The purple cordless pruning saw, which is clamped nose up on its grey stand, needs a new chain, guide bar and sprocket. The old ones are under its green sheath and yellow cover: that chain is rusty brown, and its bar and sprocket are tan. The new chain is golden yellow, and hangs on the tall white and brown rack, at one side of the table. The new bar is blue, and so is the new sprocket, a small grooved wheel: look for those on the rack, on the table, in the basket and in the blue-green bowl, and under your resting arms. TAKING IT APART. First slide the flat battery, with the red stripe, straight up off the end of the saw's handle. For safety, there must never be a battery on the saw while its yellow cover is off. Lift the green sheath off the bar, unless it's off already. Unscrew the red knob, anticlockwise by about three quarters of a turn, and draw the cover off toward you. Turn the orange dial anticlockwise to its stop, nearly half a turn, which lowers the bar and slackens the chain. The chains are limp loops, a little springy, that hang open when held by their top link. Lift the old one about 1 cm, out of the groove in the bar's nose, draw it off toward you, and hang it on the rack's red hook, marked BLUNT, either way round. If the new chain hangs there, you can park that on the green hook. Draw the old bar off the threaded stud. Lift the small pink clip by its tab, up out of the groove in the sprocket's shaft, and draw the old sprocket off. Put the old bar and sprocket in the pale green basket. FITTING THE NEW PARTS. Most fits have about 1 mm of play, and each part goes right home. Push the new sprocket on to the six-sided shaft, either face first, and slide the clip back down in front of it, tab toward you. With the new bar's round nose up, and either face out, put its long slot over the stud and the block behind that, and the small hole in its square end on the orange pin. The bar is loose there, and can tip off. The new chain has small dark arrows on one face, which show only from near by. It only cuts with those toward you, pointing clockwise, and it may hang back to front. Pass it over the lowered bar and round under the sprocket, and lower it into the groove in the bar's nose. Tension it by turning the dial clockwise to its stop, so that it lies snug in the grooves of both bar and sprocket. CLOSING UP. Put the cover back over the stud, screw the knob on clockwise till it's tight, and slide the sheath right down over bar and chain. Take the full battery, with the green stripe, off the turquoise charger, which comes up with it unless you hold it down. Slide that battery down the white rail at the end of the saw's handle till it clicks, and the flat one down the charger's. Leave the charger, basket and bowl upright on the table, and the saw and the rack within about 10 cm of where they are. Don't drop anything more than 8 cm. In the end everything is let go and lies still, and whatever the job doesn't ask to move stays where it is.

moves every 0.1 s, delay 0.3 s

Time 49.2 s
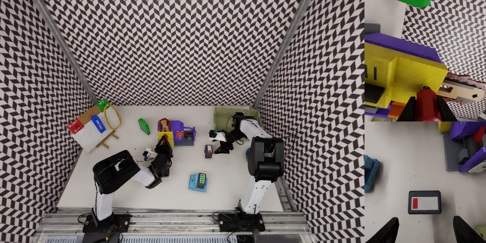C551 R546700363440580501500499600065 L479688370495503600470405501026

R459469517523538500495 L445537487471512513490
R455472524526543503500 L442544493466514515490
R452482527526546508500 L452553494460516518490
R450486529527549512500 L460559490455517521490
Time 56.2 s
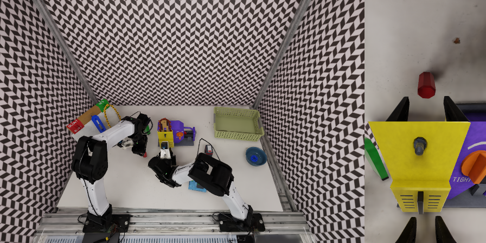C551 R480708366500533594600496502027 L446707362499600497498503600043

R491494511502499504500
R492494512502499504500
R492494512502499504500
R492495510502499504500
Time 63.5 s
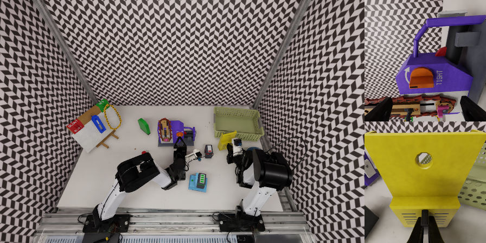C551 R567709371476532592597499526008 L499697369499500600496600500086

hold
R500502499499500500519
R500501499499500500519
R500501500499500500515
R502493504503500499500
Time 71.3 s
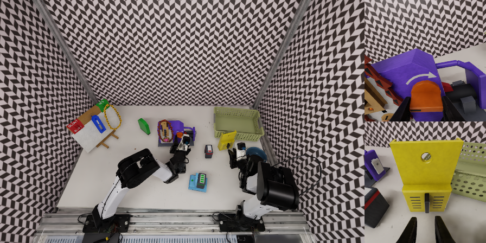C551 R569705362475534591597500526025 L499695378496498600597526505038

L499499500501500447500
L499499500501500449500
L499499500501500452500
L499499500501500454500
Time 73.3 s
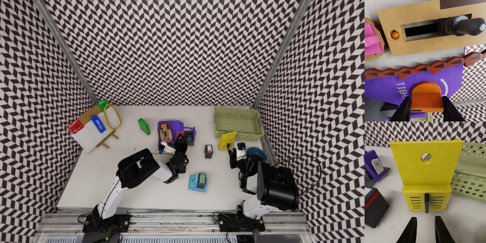C551 R569705362475533591597500526025 L499696378495501600513401502038

R459481498499501500514 L501500489499500501508
R447477497497503501500 L503501479498500503500
R442479495494507502500 L498482472495502505500
R448485496492511502500 L495457468492503505500
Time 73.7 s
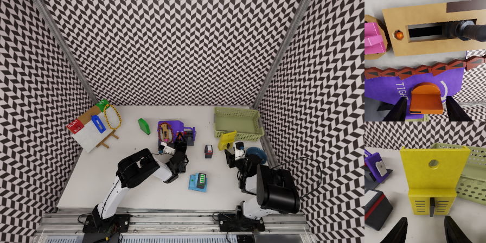C551 R567703362475532591596499527050 L498696378495501600508400501049

R453488500491515502500 L490434470488505506475
R455488501493517501500 L487420476487506506475
R454488502496519500500 L484427479484510511486
R453489503499520499500 L485444479481514518500
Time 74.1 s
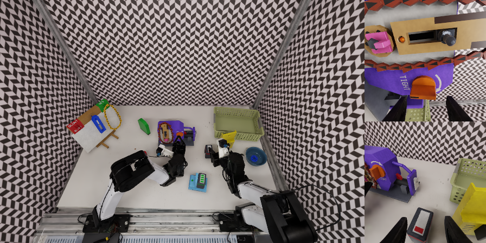C551 R540692360467529590594500534051 L496690371497506600508401506044

R451497507502522499500 L488451482481521523500
R451500510506523500500 L489451483483527526500
R449502516510522500500 L489455487488534528500
R448497520514520502500 L493460489493540529500
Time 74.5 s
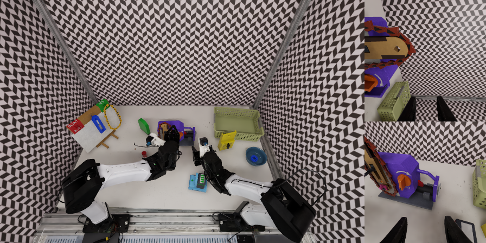C551 R518688358473532591596501528051 L492658366506513599505401513025

R445490524516517504500 L499474490498545529500
R442487524515515505500 L506483491503549527500
R448485525513512504500 L511492491508551525500
R456487526510509502500 L514493490512552521500
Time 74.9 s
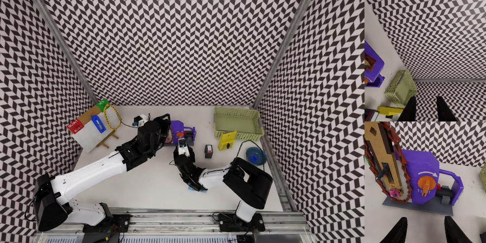C551 R498694362487528595599494515051 L485638366529523593524404517025

R477492517506507500500 L516493490517553518500
R491496508503505499500 L518495491520553516500
R500500502502503498500 L517501493523552515500
R500501500501503498500 L515505493525551515500
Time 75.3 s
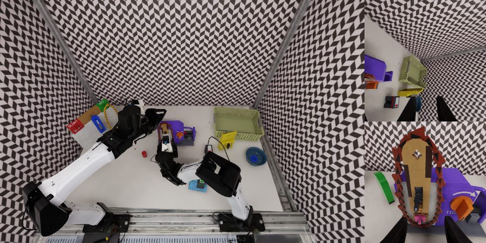C551 R480691371494516599600499506051 L481635370558529576545411500025

L511507493528550514500
R499503500 L508508493530549513500
R498503500 L503513493532547513500
R497501500 L499519493533545513500
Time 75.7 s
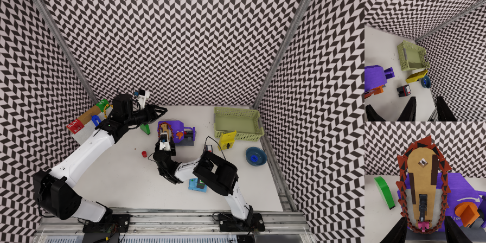C551 R479689372496514599600499504051 L482637374579529554549418472025

R498500499 L494526493535542514500
R498500498 L490531492535539514500
R499501499 L482536491537536515500
R499501499 L476539492539533515500
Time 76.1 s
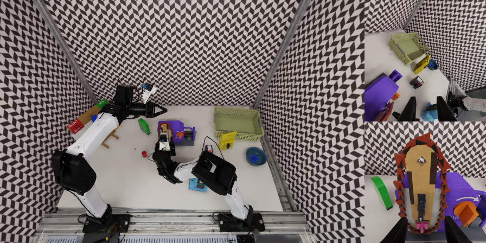C551 R479690372499514599600498502051 L481642380592532523539439431025

L476542491539529514500
L480544492538525513500
L489531491527518509500
L497519491517513506500
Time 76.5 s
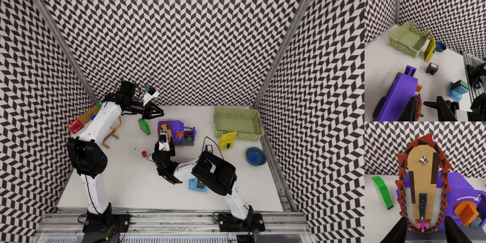C551 R479690372499514599600497502051 L476652384591541509523470408025

L500507492510509503500
L502504492505506502500
L502503492502505501500
L502503492501504501500
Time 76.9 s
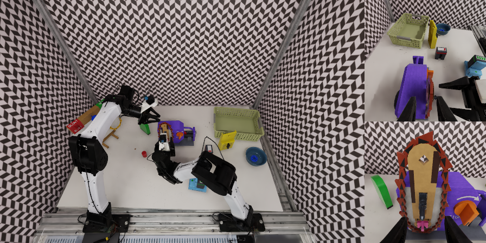C551 R479690372499514599600496502051 L472660384588547507511495401025

L501502493500503500500
L501502495
L501501497
L501501498
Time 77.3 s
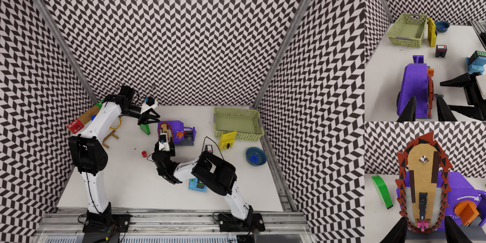C551 R479690372499514599600496502051 L471660383587548506507500400025

hold
hold
hold
hold
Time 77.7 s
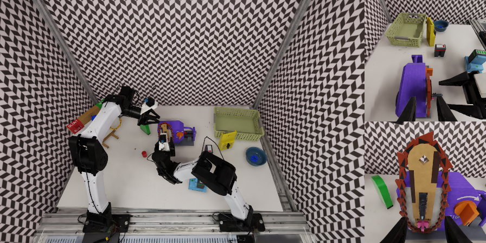C551 R479690372499514599600496502051 L471661382587548505506500400025

L501498500
L501498500
R498501507500500502500
R497501512500500504500
R497503514500500504500
R499507515
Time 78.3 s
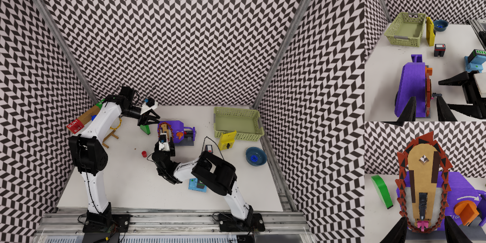C551 R478690372499514599600497502051 L471661382587548505506499400025

R502509515
R503508513
R503506512
R502506512
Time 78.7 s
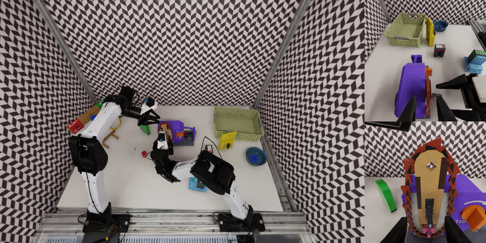C551 R476689374498513599600500502051 L471661382588548505506499400025

R502506513
R503507514
R503507511
R503507508
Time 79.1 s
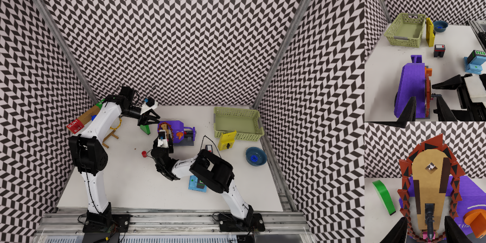C551 R476690377498513599600500502051 L471661382588548505506499400025

R503506505
R503506505
R503506505
R503506505
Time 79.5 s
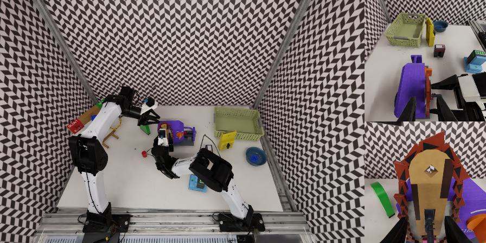C551 R476690379498513599600501502051 L471661382588548505506499400025

R503505504
R502504503
hold
hold
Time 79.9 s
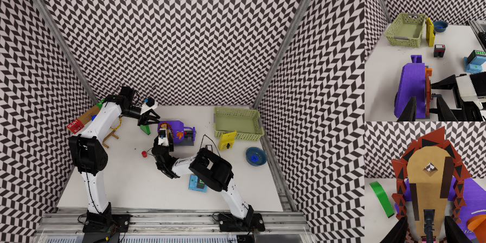C551 R476691379498514599600501502051 L471661382588548505506499400025

hold
R500500500500500500477
R500500500500500501477
R500500500500500501487
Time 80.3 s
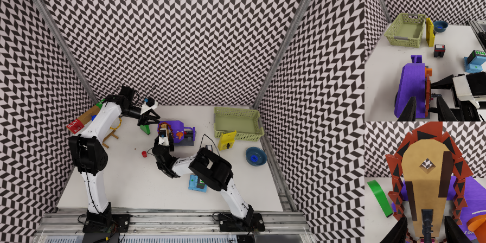C551 R477691380497514599600500503051 L471661382588548505506499400025

R499499500500499501493
R499499499500499501493
R499499499500499501493
hold
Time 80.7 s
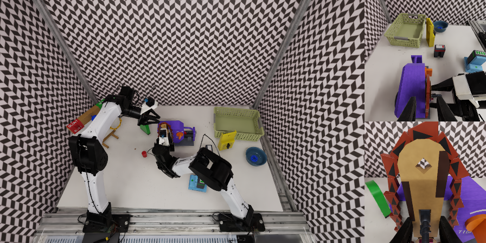C551 R477691380499514599600500501036 L471661382588548505506499400025

hold
hold
hold
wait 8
L507503499
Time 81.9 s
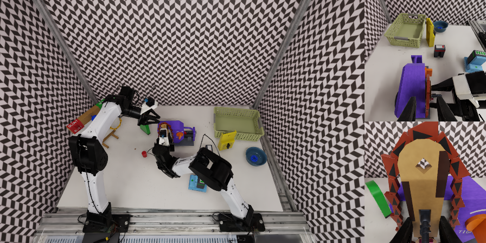C551 R477691380499514599600501501036 L471661382588548505506499400025

L514505499501500501500
L514505498
L514507499
L510506501502498502500
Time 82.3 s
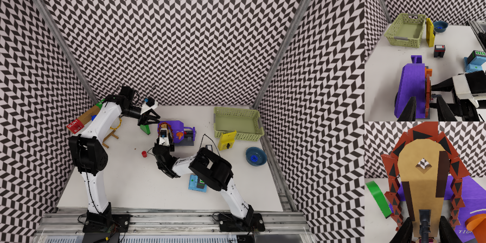C551 R477691380498514599600501501036 L472661382588548505506499400025

L508505502502498503500
L506503502503498503500
L505501502503498502500
L504502502503498502500
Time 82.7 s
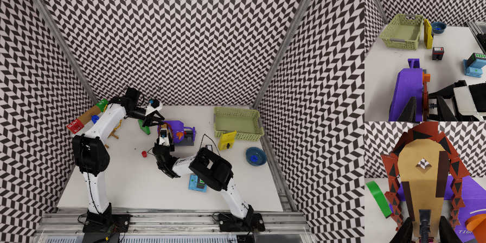C551 R477691380498514599600501502036 L477663381588548503505497400025

L503503502503498502500
L504503501503498502500
L505503501503498502500
L504502501503498502500
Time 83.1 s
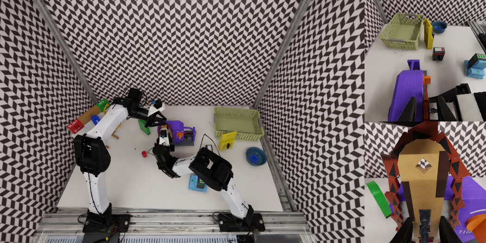C551 R477691380498514599600501502036 L480664381588548503505498400025

L501499501503498501500
L499498501503498501500
L497498501503498501500
L497497501503498501500
